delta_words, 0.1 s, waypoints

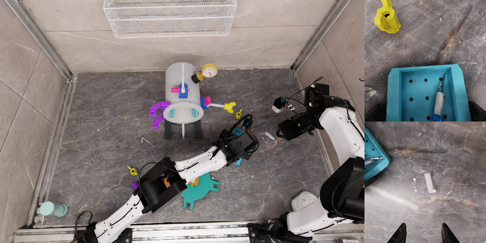R 392 730 328, -12 98 14, 88 4 46, 40. L 237 824 330, 35 75 56, 86 -1 -52, 91. Camera 838, 0 89 45, 100 0 0

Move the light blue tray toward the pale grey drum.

R down 1 tipaway 0 open 1 L up 30 away 8 cw 3 tipright 5 open 1
